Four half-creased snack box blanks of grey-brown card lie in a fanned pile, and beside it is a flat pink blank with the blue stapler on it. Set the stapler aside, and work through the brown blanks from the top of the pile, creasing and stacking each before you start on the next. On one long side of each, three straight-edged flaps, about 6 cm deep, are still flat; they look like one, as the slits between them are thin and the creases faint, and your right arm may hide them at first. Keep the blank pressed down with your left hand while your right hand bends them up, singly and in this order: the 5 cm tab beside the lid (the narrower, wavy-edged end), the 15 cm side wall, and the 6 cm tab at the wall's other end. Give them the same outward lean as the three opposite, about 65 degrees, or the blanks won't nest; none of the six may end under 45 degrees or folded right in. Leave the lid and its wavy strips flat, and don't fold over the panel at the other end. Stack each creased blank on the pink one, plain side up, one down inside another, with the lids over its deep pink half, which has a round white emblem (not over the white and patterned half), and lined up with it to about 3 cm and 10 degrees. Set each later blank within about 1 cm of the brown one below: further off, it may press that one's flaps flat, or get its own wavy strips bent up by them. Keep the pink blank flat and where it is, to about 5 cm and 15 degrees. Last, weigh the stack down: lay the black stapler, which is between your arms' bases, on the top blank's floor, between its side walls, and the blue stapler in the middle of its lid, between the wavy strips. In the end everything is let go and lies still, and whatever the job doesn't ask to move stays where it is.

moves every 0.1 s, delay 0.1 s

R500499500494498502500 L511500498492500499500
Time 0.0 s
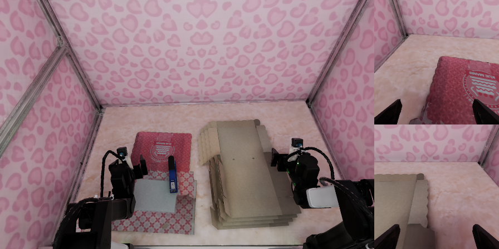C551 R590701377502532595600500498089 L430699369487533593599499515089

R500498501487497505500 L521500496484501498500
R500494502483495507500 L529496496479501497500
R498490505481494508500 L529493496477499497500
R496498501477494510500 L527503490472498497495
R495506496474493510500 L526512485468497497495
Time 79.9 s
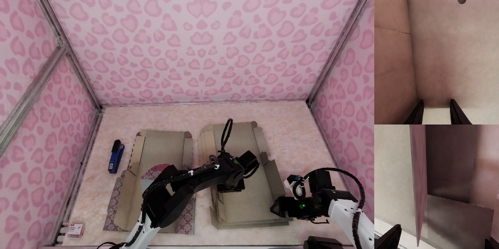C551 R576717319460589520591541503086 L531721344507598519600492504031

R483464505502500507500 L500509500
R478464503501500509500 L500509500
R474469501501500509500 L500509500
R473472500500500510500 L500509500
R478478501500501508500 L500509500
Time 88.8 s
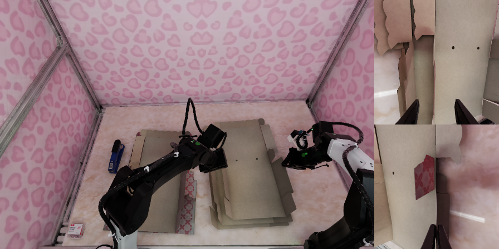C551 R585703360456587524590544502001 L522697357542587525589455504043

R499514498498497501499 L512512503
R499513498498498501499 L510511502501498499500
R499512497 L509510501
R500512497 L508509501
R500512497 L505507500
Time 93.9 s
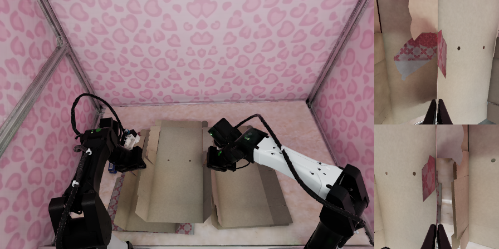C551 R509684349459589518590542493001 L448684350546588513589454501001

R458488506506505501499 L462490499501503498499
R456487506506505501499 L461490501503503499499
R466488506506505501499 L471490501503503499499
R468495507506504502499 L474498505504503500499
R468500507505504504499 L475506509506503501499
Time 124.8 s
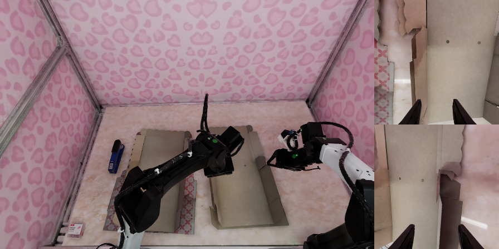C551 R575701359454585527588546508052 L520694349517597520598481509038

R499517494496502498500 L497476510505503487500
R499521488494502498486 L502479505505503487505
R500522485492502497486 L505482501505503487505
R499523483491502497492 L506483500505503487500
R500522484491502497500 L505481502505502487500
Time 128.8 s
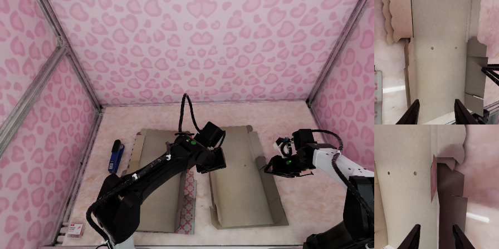C551 R572709355455587521589545503038 L519688352542588525590456505042

R502501500500500500462 L496503502501500498500
R502499500500500500484 L495506502
R501497500 L495508502
R504491500 L499504503503500497500
R507486500 L503503503503500497500
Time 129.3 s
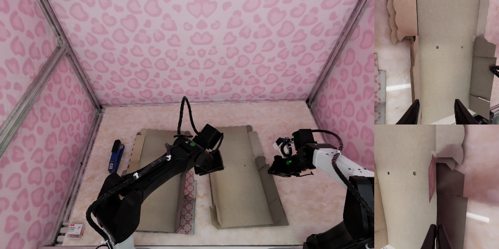C551 R572709355455587521589545503001 L517692352540589523590458506042

R515484502 L505502504503500496500
R522484505 L507503504503500497500
R526490506 L509505504503500497500
R525496505502497500499 L510506505504500496500
R515503504501496500499 L514515506503499497500
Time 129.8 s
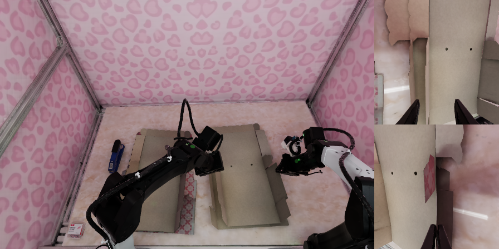C551 R579706354456587521589545500001 L518694353541588525590456505042

R506506505501496500499 L517520505503499497500
R500505506501496501499 L516517505503499497500
R500503506501497501499 L512516504502499498500
R499503505501497501499 L509512504502498498500
R499502505 L509511504502498498500
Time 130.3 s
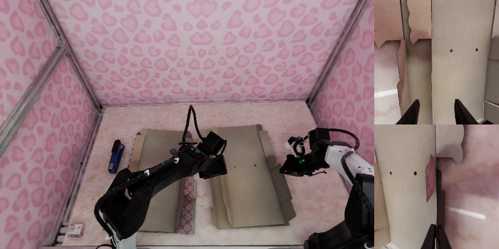C551 R582707354456588521590544501001 L522701353543587525589455503042

R498501505 L508512501
R498501505 L506510501
R499501505 L504508501500498499500
R500499505 L503508500
R500497505 L503509499499497500500
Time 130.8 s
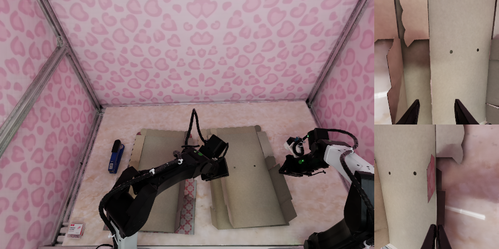C551 R582708354455587520589545503001 L523705353543587524589455503042

R500497504 L502509499
R500498502 L502507499
L501505500
L501503501
L501502501
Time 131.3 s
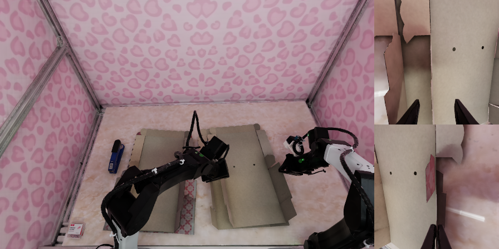C551 R582707355455587520589545504001 L524707352542588523590456504042

L502502501
L501502501
L501502500
hold
hold
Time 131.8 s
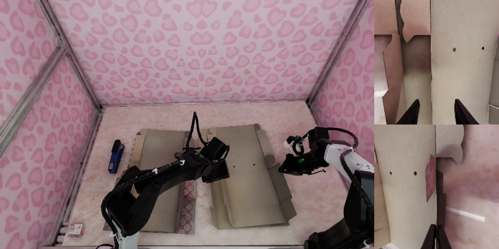C551 R582707355455587520589545504001 L524707352542587524589455505042

hold
hold
hold
hold
L497501500500501501460
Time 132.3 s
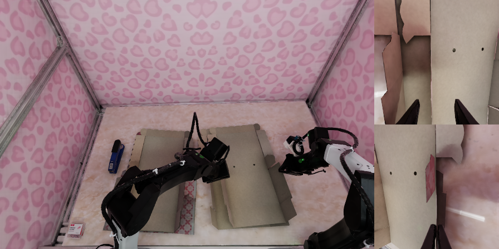C551 R582707355455587520589545504001 L524707352542587525589455506042

L495502500500501501460
L492503500500501501480
L492503499
L493503498
L495503498
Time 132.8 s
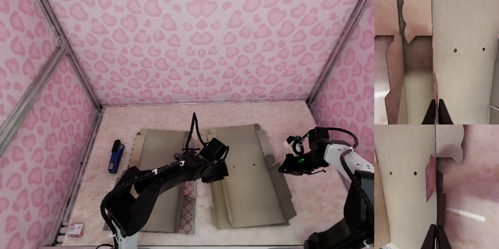C551 R582707356455587520589545504001 L523708352542587525589455506002

L496502499
L496502499
L496502499
L496502498
L497502498
L497502498
L497502499
L496502499
R499481489495500501499 L490487491496501504499
R499461477490500502499 L483473483492501508499
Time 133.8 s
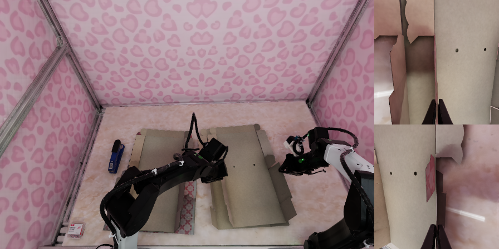C551 R582707356455587520589545504001 L522708352541588525590456506001

R501444481492500501499 L488452485493501506499
R504437488497501499499 L494433489497501503499
R492443498503501497499 L483431493499502499499
R479451505507501496499 L471436494500503497499
R466469506507502496499 L460456492499504497499
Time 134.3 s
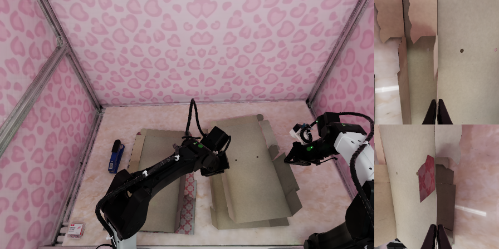C551 R581687355454587519589546503001 L521692352539589524591459506001

R460482508507504497499 L456471492498505497499
R460490508507504498499 L457483492497505496499
R473494508506504498499 L471491490496505496499
R473497506505504499499 L471494488495505496499
R470498505505504499499 L468495487495505496499
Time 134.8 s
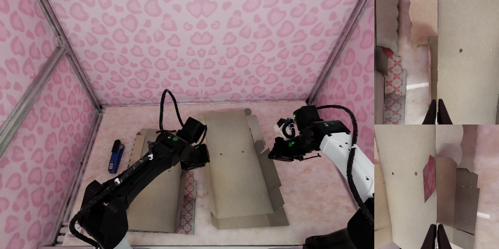C551 R565681356456587522590544503001 L505684353540588525590458505001

R461498503505505499499 L460495485494505496499
R471497505506504499499 L469492485495505496499
R471496505506505499499 L470492485495505496499
R469496505505504499499 L468494485495505496499
R461497504505504499499 L460496484494505496499
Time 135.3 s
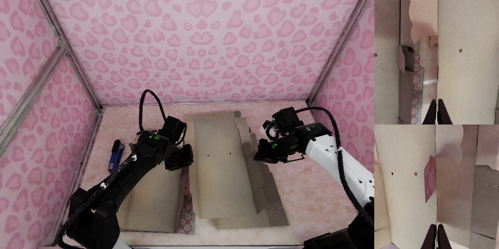C551 R551681354457588522590544500001 L491684353541588522590457504001

R470497507505504500499 L470494485495504496499
R469497508505503499499 L469495486495503497499
R466496508505503499499 L467495487495503497499
R458495508505504499499 L459495486495503497499
R468494509506503499499 L469495486496503497499
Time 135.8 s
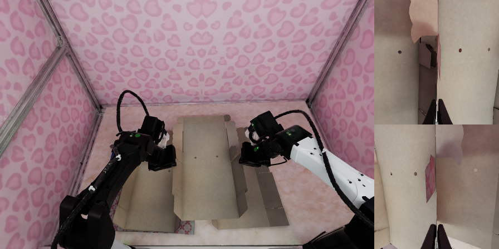C551 R539682352458588521590544497001 L478684352543588519590456502001

R468494508505503499499 L470495486496503497499
R466495507505503499499 L468496486496503496499
R458495506504504499499 L461495487495503496499
R470497506505503499499 L472495487496503496499
R471497506504504499499 L473494488496503496499
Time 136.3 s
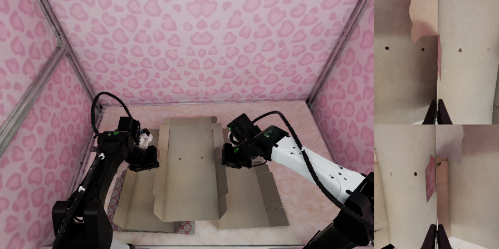C551 R521682350458588520590544496001 L461684351543588517590456503001

R468497505504504498499 L471493491497504496499
R459497506504504498499 L462493492497504496499
R472499506504504498499 L475492492497504496499
R474499505504504498499 L476491493498504496499
R471497505504504498499 L473490496499504496499
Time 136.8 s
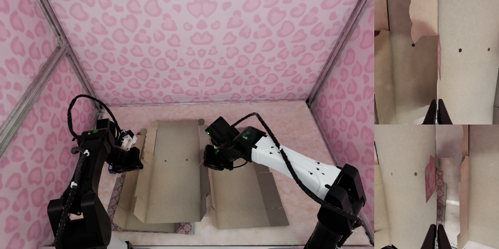C551 R507682349458589519590544494001 L447685350544589515590455502001

R460495506505504499499 L464490498500504496499
R469498505504504498499 L473491497500504496499
R471502505504504499499 L476496500501504497499
R469503505504503500499 L475499504503504498499
R461504507505503503499 L467502509505504499499
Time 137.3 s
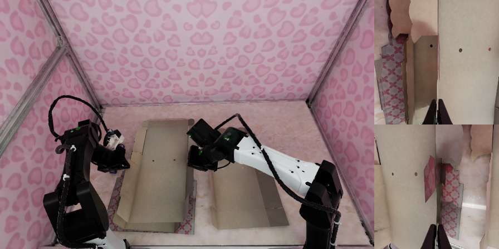C551 R494682349458588521589544493001 L433685351544589515590456500001

R469504506504503502499 L475499507505503498499
R478514507504502504499 L486509510506503499499
R486520507504501504499 L494516512507503500499
R489522508504501505499 L497519513507502500499
R494525503501501502499 L501520507504502498499
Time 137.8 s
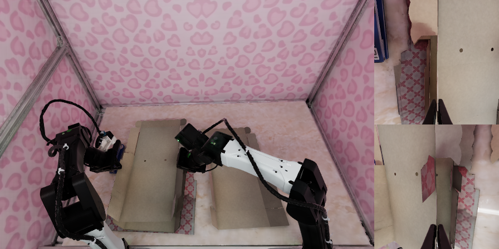C551 R485687351456587523588546493001 L425691354542589517590457498001

R497521502501501501499 L502515504503502498499
R499521501500501500499 L504512501501502497499
R501521500499501499499 L504509499500502496499
R502520499499501498499 L505508498500502496499
R503519499 L505506497499501496499
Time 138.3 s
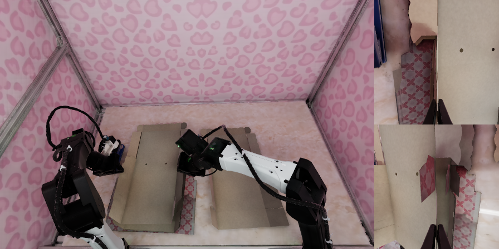C551 R485693350456587523588547492001 L425698354542589516590457498001

R504520499499500497499 L506505497499501496499
R504520499499500497499 L506504496499501496499
R504519500499500497499 L505505496499501496499
R505519500499501497499 L505505496499501496499
R504517500499501497499 L505502497499501496499
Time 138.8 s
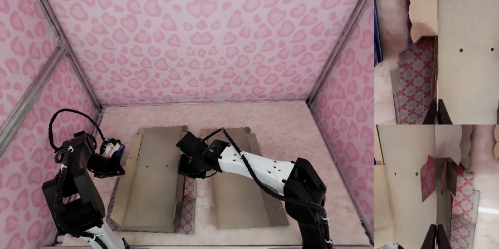C551 R485696350457587522588546491001 L425701353543589515590457498001

R504515500 L505501497499501496499
R504513501 L505499497499501496499
R504512501 L505499497499501496499
R504512501 L505499498500501496499
R503512500 L504499498500501496499
R503511501 L505499498500501496499
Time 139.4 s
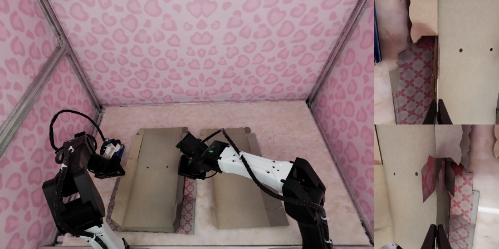C551 R486698349457588521589545491001 L425702353543589514590456499001

R503508501 L505498498500501497499
R502504501 L505497498500501497499
L504497498
L503498499
R500499502 L503498500
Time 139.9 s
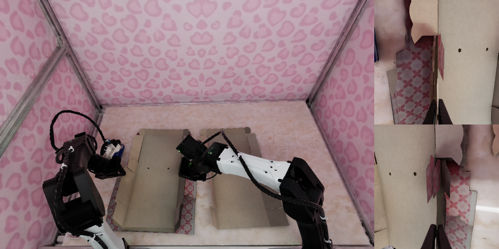C551 R486700349459589520590544491001 L426702353545588514589455499001

R500499502 L502498500
R499499502 L502498500
R499498501 L502498499
R499498501 L502499499
R499498501 L501499499
